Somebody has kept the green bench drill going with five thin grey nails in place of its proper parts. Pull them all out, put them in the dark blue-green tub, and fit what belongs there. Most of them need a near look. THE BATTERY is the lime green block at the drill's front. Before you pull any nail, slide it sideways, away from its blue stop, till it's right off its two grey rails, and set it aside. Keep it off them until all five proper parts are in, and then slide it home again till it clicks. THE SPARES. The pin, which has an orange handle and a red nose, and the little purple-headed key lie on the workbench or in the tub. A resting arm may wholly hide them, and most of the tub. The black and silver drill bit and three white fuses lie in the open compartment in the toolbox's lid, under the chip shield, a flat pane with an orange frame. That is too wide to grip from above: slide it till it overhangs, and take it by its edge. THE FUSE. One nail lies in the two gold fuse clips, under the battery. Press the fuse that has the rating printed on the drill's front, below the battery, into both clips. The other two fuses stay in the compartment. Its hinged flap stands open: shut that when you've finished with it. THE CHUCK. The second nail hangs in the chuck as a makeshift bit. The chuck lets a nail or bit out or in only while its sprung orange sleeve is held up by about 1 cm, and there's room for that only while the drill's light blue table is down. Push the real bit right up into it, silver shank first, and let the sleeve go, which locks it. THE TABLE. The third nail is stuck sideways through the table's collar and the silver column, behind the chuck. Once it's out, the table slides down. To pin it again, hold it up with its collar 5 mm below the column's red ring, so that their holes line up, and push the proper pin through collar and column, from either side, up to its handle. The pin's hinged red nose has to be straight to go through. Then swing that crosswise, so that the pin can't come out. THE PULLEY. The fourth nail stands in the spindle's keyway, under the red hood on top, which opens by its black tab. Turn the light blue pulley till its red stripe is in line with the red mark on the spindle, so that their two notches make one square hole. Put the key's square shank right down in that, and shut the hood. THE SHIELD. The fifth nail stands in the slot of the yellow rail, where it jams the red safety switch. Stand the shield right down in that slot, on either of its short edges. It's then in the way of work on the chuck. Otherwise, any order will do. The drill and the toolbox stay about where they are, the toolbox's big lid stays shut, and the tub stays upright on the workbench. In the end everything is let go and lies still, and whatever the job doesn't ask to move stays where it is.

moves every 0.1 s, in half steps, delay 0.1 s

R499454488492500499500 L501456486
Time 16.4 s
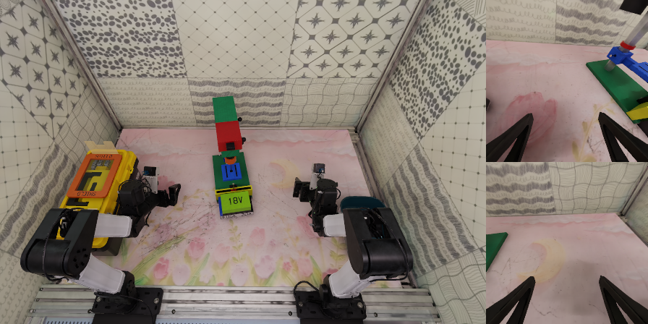C553 R564699380500541591600503498093 L433702377530545584595484475093

R498410478484500497500 L502412474
R500364472480500497500 L504384464498504504500
R502350468478502496500 L507384461493508509500
R503406456464502494500 L513436459477512514489
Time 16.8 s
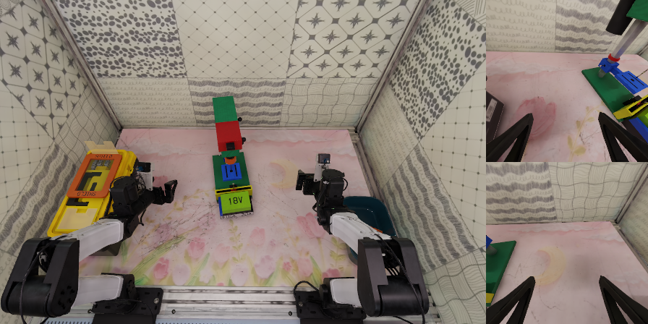C553 R565675379501540592600503498093 L432683373530540586595485474093

R502456446454502495500 L517482453465516518489
R502476446454502495500 L517504449461518523494
R501488456464502496500 L511508459471514518500
R509466459470504498500 L513490459477516520492
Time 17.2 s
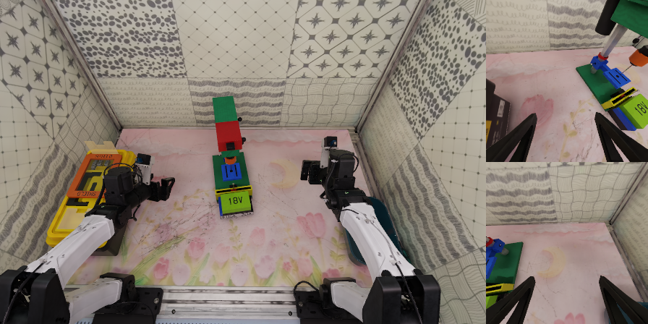C553 R565665375502555584600501497093 L435680368532555577594488469083

R517448459472508498500 L515478457477520522492
R522440464476510498500 L515468463481520519500
R534444464470514500500 L517460457480522523492
R549464459458522503500 L518464447472526528492
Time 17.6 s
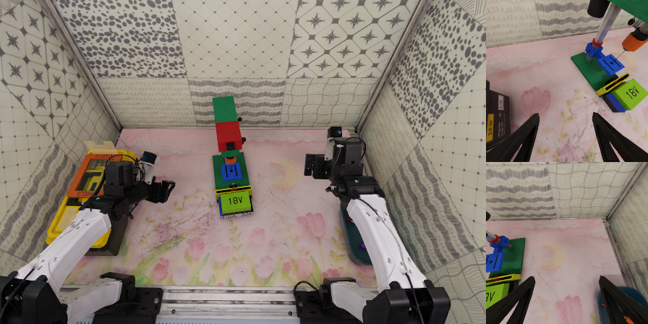C553 R566654371504562578600500495093 L437677364534565568592492462072

R544486465462518503500 L515474455477520522500
R541490459462520505500 L511480455475520522492
R539496455462518505500 L507496451473518522492
R544486463466520506500 L511490453473520522495
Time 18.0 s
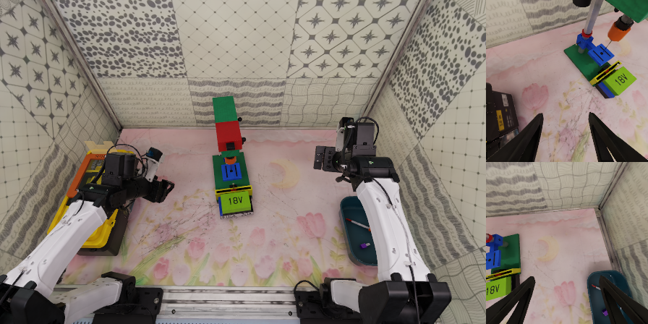C553 R573649368510575566599500485093 L440672358533576556588497453061

R532490470476516504500 L506488466483514517500
R524496468478514504500 L500494476489508511500
R520496471478512504500 L497500484492504507500
R525490478482512503500 L497498492496504504500
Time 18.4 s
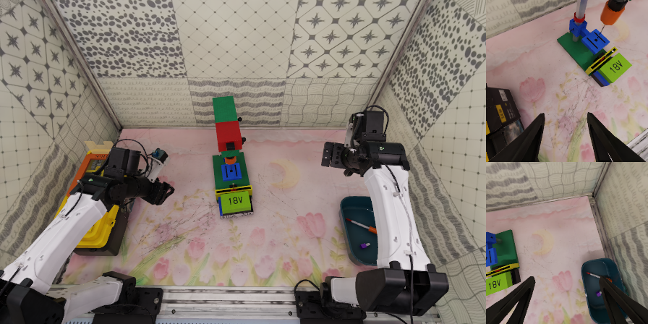C553 R577647365512581557598500479093 L441671354531581549586498449060

R523488480484512501500 L500492496
R519492479486510501500 L500488500
R519490481486510501500 L500488502
R521490483486510501500 L500492502
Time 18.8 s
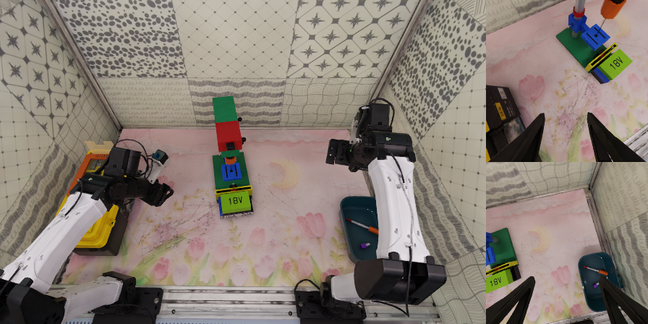C553 R580645364513585551597500475093 L441670354531582548585499448060

R521490485488510501500
R513494485490508501500
R509498485492506501500
R505498490496504500500
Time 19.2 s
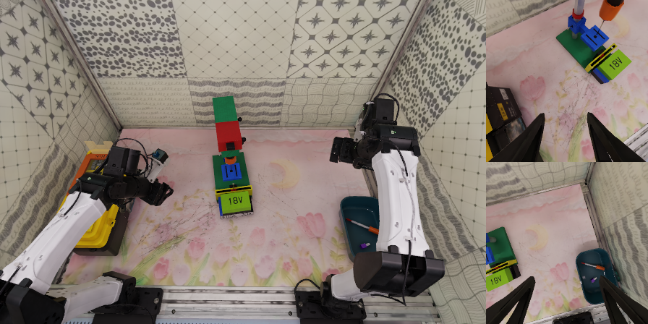C553 R581644363514587547596499473093 L441670354531582548585499447060

R505498492
R508496493
R508496495
R506496496
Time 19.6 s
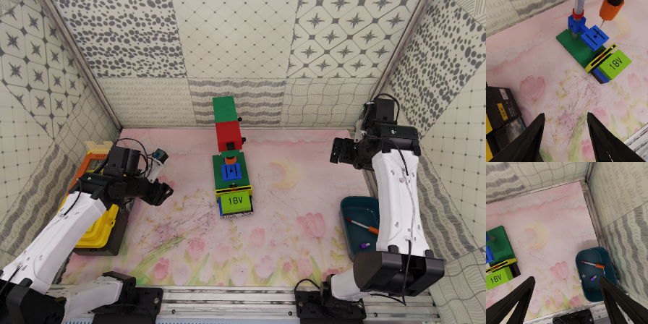C553 R582645362514588546596499472093 L441670354531582548585499447060

R502496498
hold
hold
hold
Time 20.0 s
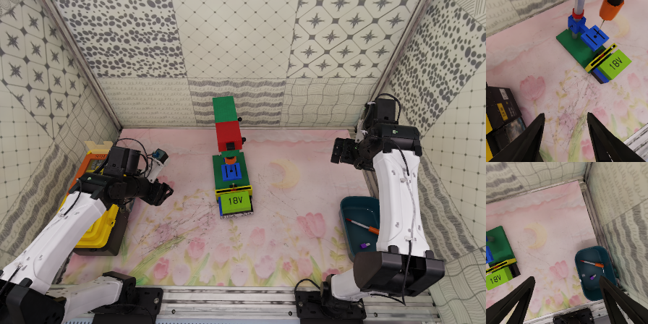C553 R582644362515588546596499471093 L441670354531582548585499447060

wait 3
R480516503504484504500 L516516503506512494494
R460532505506468506500 L530532504509524487494
R446546506511454509500 L546546503513536481491
R438544508515446509500 L554550502514544477493
R435536516521442511500 L559540508520546475490
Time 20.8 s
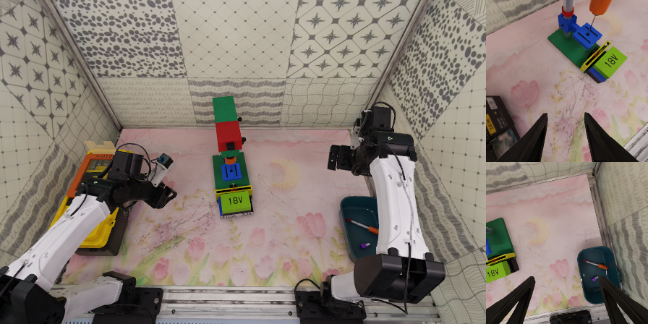C553 R578652360506588546599501484093 L445677353541579545577496437049

R433534519523440510500 L563538510522548472493
R431534521523440512500 L565538508522548472491
R429536519523440512500 L563538508524550470494
R427534517525440512500 L563534508524550470491
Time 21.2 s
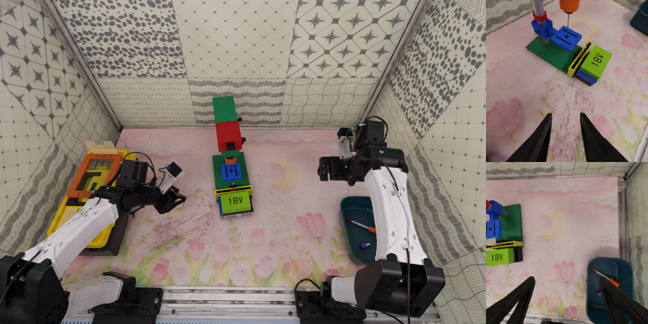C553 R571660361489586550599507509093 L453685354559571539562492422038

R427534513525438512500 L563534506526550470493
R425532513525438512500 L564532502526550470490
R425532513525438514500 L564532498526552468493
R425534511525436514500 L564530496526552468491
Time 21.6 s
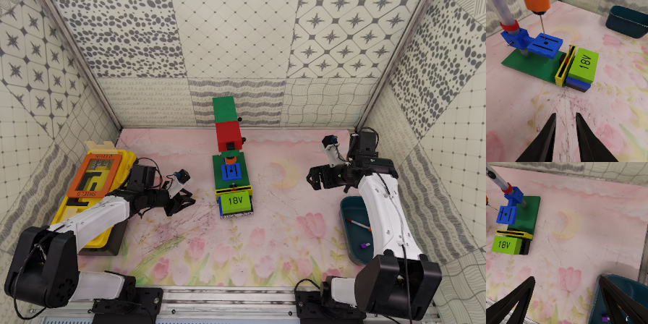C553 R563668362472582551594511534093 L461694356574560530542492410026

R424538509523436514500 L564530492526552468494
R424544507521436515500 L564526492524546470493
R422550505519436517500 L567522489520540473495
R422550501519438517500 L571514489517530479500
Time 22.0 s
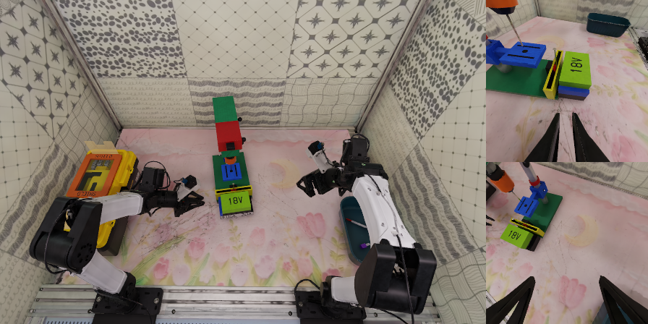C553 R555675364455577546581512558093 L469702357585549518523496403016

R424548501521438517500 L574504495513520483500
R424546497521438517500 L552494498509512487500
R426544497519438519500 L530490500503506490500
R425546493519438519500 L512488501501502492500
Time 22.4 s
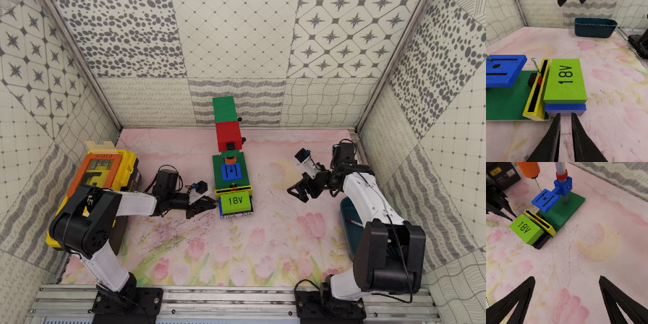C553 R547684365441572537562511578093 L478704357588545513514501401016

R425546491517440519500 L506492500500500494500
R427544489519440519500 L504496496
R427542489519440521500 L502498494
R429536491519440521500 L501500492
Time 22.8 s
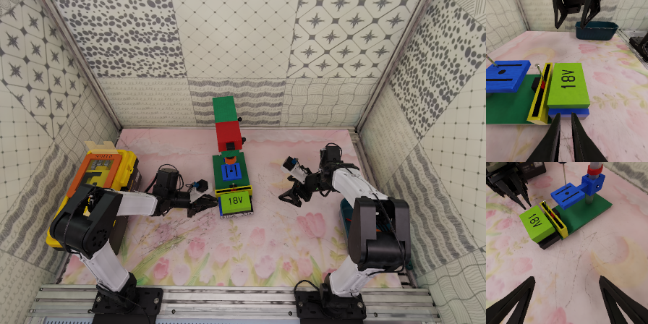C553 R538694365429567522538511592093 L478702358589543515515502401016

R429532495519440521500 L501502490
R447514492515456519500 L501504490
R453514485511460519500 L499504492
R456512479509464519500 L499504492
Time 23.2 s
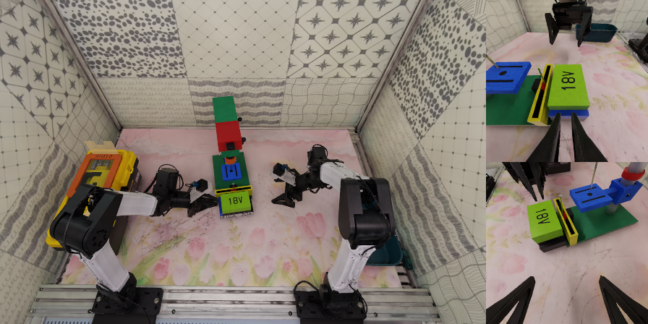C553 R532700367423563511516503599093 L479702357590542514515501401016

R453516481505464518500 L500504496
R460512477501472516500 L500504496
R466508476499474516500
R470504478499478516500
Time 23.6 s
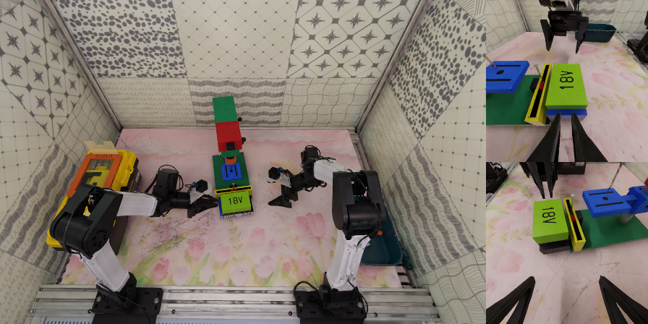C553 R528703368421561503503499600093 L478702357590542513515500401016

R471506480497478514500
R468508474495480514500
R470506474495480514500
R472506474495482514500
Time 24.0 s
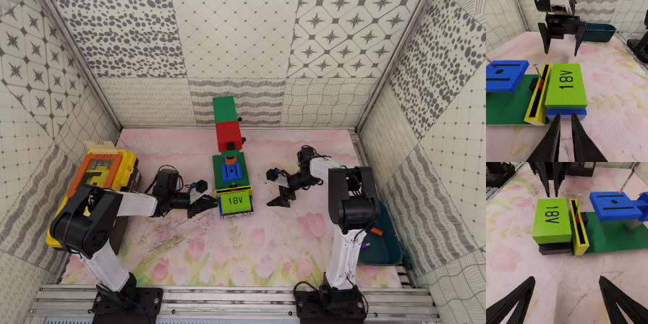C553 R525705368420560497494496600093 L478702357590542513515500401016

R472506476495482514500
R476502476493486513500
R480498475491490513500
R484494475491494511500
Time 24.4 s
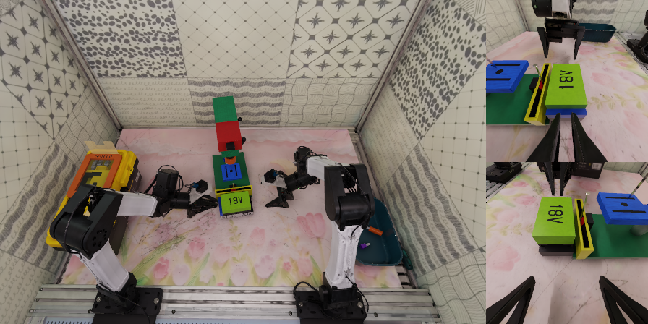C553 R524707368419559494488494599093 L478702357590542513515500401016

R484494477489496511500
R486494477489496511500
R486494477489496511500
R487496481491498509500
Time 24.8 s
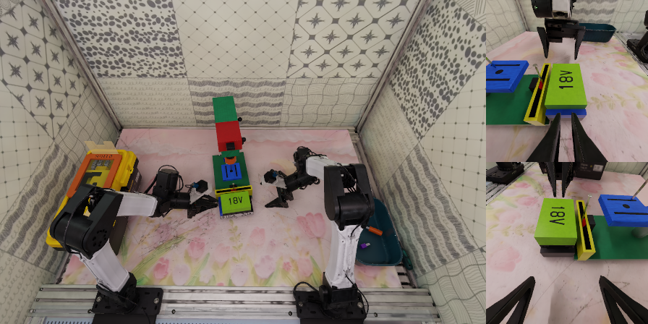C553 R523707367418557492487495599093 L478702357590542513515500401016

R491498487492498507500
R495500492496500504500
R500502494
R502502496
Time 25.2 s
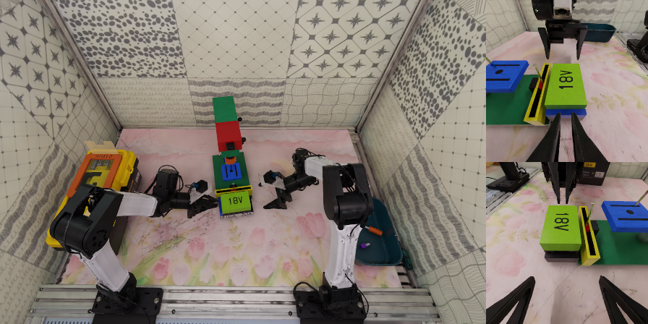C553 R522706366417554490486497599093 L479702357590542513515500401016

R502504498
R502504498
hold
hold
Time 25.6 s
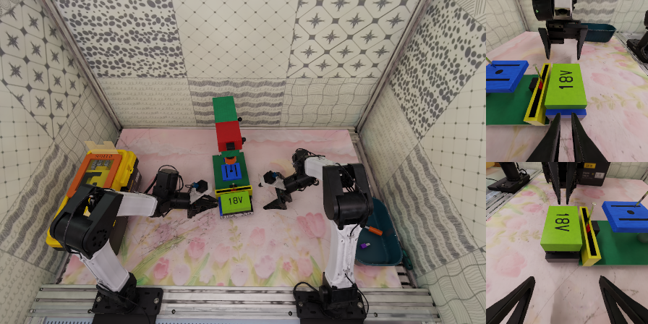C553 R522706365417554490486498599093 L479702357590542513515500401016

hold
hold
hold
hold
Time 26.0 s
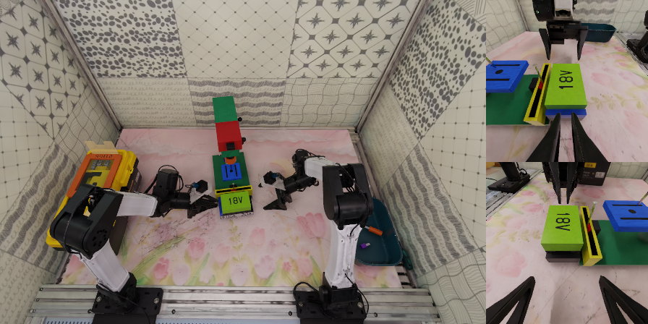C553 R522706365417554490486498599093 L479703357590542513515500401016

hold
hold
R488502495 L510504503
R473506490 L522508502
R467506490498500498500 L530510506
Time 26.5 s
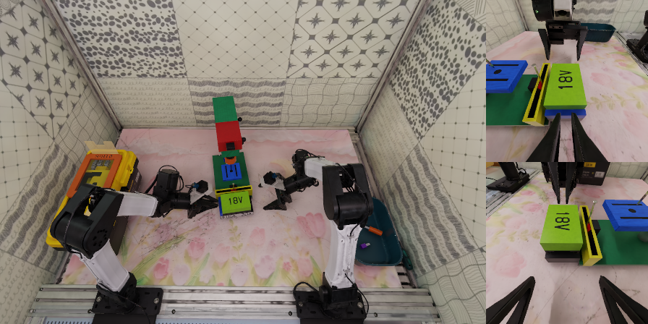C553 R521708364417554489487499599093 L480704356590542512513499401016

R466498496 L531504514502498500500
R472490506 L527498518
R480490505 L530492522504496500500
R486488505 L538494521506496500500
